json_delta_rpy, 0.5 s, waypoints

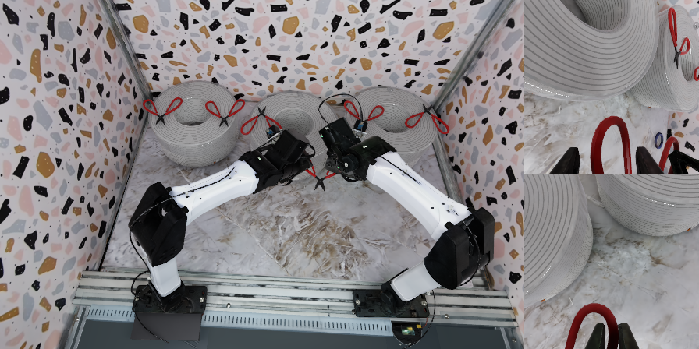R 344 -181 202, 53 -19 -83, -36 -93 -1, 9. L 354 -56 199, 60 -45 -66, 18 -73 66, 42. Camera -147 48 931, 52 1 -85, 2 -100 0

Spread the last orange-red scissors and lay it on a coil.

{"right": {"position": {"x": 75.6, "y": -18.8, "z": 5.3}, "rotation": {"roll": -0.7, "pitch": 0.3, "yaw": -0.7}, "grip": 0.00}, "left": {"position": {"x": -38.0, "y": 144.1, "z": 23.7}, "rotation": {"roll": 22.4, "pitch": 0.5, "yaw": -16.8}}}
